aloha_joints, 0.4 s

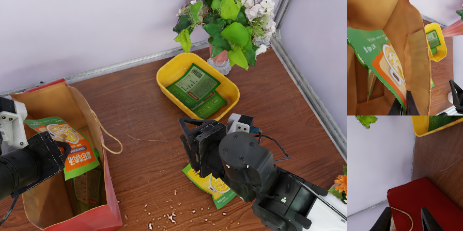R joints 33 76 52 3 12 104, 376 -99 239, 86 32 -39, -42 1 -91, 43. L joints -17 94 102 -60 14 -31, 390 139 286, 48 -41 -78, 2 -88 48, 6. Camera 154 -3 774, 44 -14 -89, -31 -95 -1
[-0.304, 1.642, 1.773, -1.045, 0.253, -0.537, 0.07, 0.575, 1.332, 0.909, 0.044, 0.211, 1.807, 0.47]

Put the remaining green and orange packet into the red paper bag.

[-0.366, 1.671, 1.652, -1.068, 0.123, -0.529, 0.00, 0.520, 1.352, 0.970, -0.169, 0.197, 1.699, 0.47]
